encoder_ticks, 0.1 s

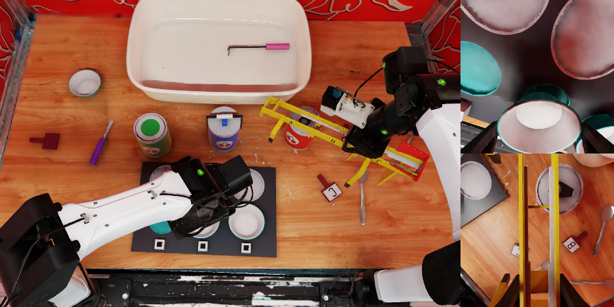R joints 4 90 84 -75 -12 -54, 303 -251 173, 13 22 -97, 85 -53 0, 36. L joints -56 98 66 -59 0 -84, 159 58 54, -1 2 -100, 46 -89 -2, 81. Camera -12 18 860, 38 -3 -93, 1 -100 3
2093,3077,3007,1189,1912,1436,36,1405,3168,2802,1376,2052,1087,81

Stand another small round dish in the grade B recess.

2093,3077,3007,1189,1912,1436,0,1402,3168,2819,1375,2050,1083,40
